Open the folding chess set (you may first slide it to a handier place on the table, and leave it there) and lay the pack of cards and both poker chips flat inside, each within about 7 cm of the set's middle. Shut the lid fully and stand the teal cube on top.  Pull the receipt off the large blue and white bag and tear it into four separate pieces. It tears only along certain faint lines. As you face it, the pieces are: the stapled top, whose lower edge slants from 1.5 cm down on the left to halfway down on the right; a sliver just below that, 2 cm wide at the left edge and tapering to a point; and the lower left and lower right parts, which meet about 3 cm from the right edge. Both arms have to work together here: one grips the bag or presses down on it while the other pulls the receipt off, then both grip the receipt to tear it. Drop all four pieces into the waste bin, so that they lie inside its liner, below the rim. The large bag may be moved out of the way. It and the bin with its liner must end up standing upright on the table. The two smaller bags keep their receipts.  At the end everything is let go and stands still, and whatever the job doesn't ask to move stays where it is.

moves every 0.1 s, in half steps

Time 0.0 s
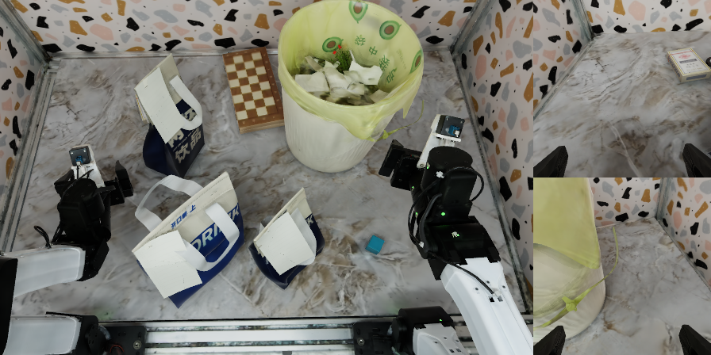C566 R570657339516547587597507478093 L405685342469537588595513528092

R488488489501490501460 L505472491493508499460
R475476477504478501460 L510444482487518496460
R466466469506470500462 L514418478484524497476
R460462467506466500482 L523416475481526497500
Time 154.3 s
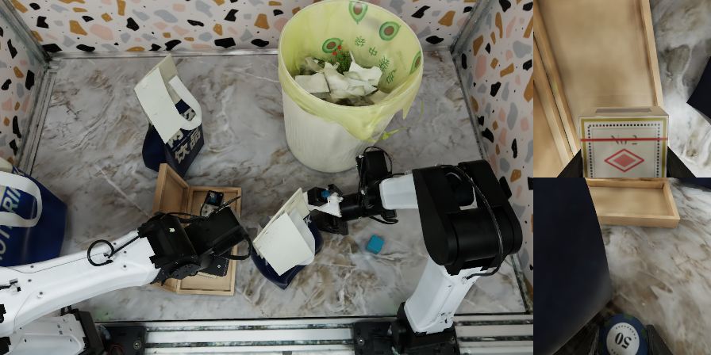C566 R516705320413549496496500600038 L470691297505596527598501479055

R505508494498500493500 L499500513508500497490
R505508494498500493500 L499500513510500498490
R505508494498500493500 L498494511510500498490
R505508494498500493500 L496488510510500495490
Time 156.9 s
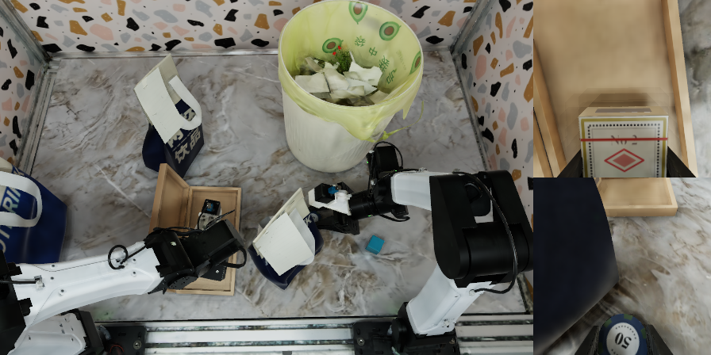C566 R522701319417556495498506600038 L468702298506594533598501480055

R504446520509504511500 L503516497
R505444521509504511500 L501518496
R503442521509504511500 L501518496
R503442524511504512500 L500518494
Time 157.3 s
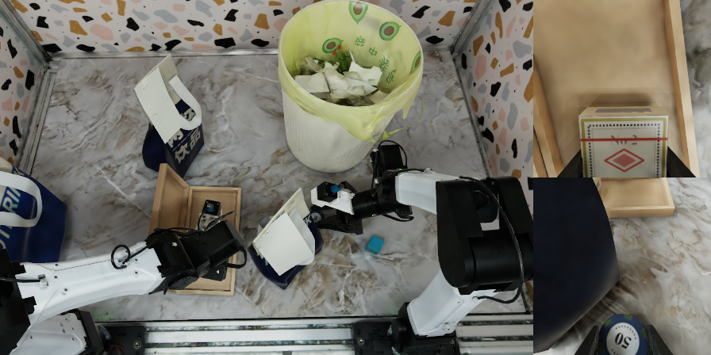C566 R523699319418557496500506600038 L468703298506594533598500480055

R500446524511504512500 L501516496
R497452524511502512500 L501512496
R496456523511502512500 L501512496499498504514
R494458524512502513500 L501510496499498504513
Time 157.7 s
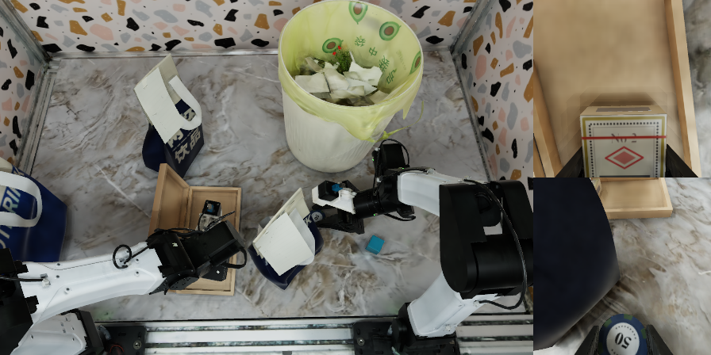C566 R524698319418557497500506600038 L468703298506594533598501481062

R494458524512502513500 L501510496497498503510
R494456524512502513500 L501508496
R494460522509500514500 L503502497
R494470516506500514500
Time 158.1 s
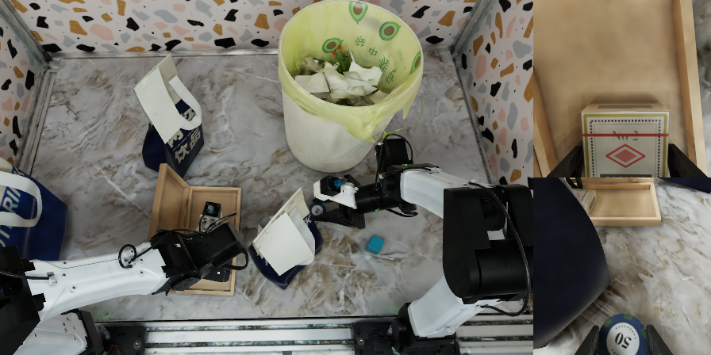C566 R524694322417555500501502600038 L468704298504594533598502482066

R495484503502500510500
R496494496499500507500
R498498496
R498500496
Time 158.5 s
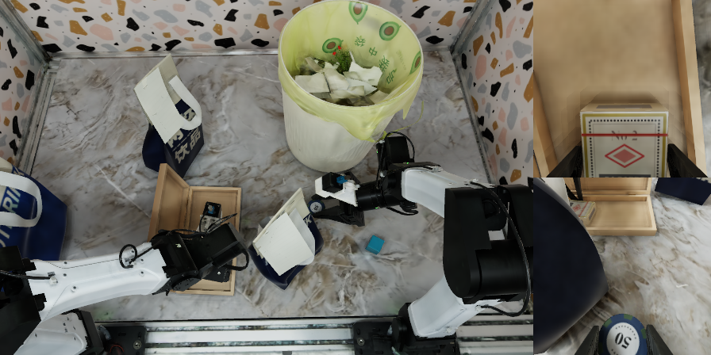C566 R523692322414552500501501600038 L468704298504594533598502482066

R501504496
R501504496
R501504496
hold
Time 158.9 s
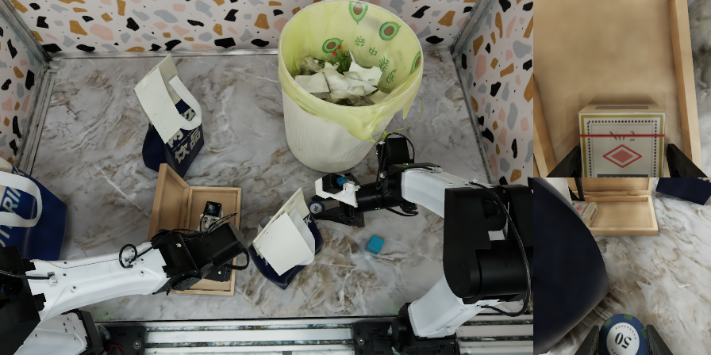C566 R523693322414552500501502600038 L468704298505594533598501482066

hold
hold
hold
L500470500
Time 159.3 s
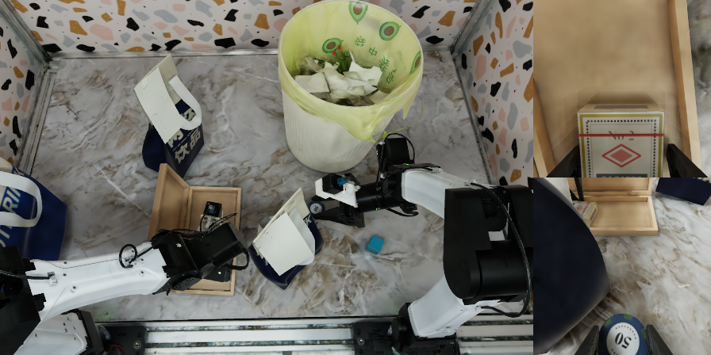C566 R523693322414552500501502600038 L468704298505595532598501482066

L500440503
L502426504
L497414516504506498500
L486416522503508503500
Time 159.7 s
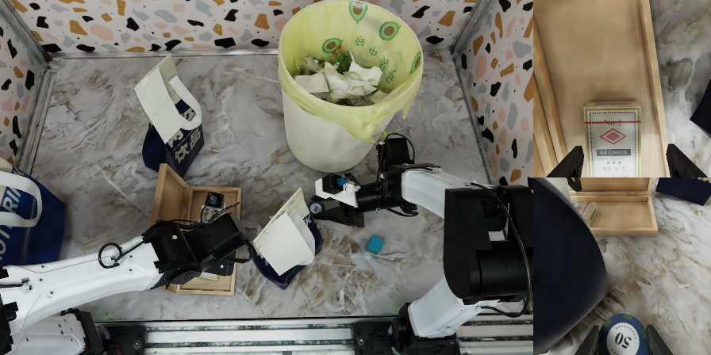C566 R523693322414552500501502600038 L471693299507594533598500481066

L479416530502512504500
L479440524502510504500
R512458505502510491500 L471424533503512503500
R523414507503520484500 L464406543501514501500
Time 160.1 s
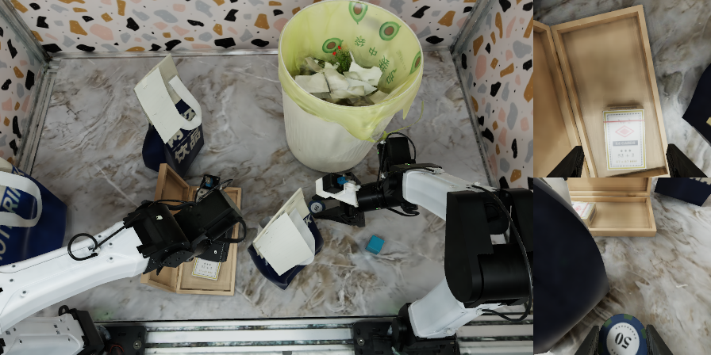C566 R524690322415553503503499600038 L468682305507594533597501478066

R528376511505526480500 L455380562507514495500
R528366514502530480500 L453368565509516492500
R519374517497528479500 L442376556509518492500
R515382513493528481500 L439384553508518494500
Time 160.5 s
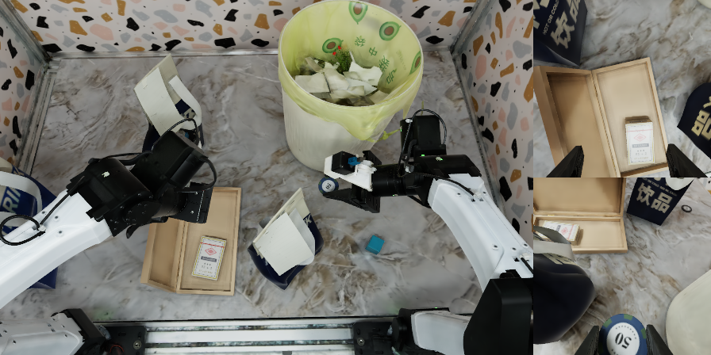C566 R527669325420557517513489598038 L463664316512592538597497476066

R505384512496522480500 L435390552511516491489
R495380512498518482500 L435388552515516489489
R479380511500510482500 L432390552518516489493
R471382512503506481500 L432390555520516486500
